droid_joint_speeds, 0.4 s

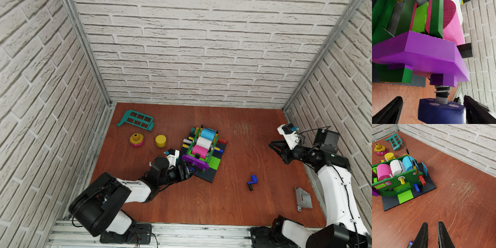R joints -20 65 59 -45 -47 -43, 305 -284 251, 64 54 -54, 64 -76 0, 15. L joints -33 84 17 42 27 -58, 245 49 100, 42 -83 -37, -14 -46 87, 79. Camera -111 93 905, 61 -2 -79, 2 -100 4

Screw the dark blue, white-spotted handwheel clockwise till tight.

[0.00, 0.00, 0.00, 0.00, 0.00, 0.00, 0.84, -0.01, -0.01, 0.01, -0.03, -0.01, 0.00, 0.14]
